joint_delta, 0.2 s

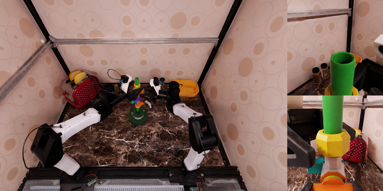R joints 18 99 63 37 -66 1, 391 -55 288, 19 98 2, 98 -19 0, 46. L joints -37 91 68 23 12 1, 394 -21 339, 67 -74 0, -74 -67 0, 66. Camera -131 -52 878, 64 -1 -77, -1 -100 1

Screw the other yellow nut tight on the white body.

R500500500500500500489 L500500500500500500496
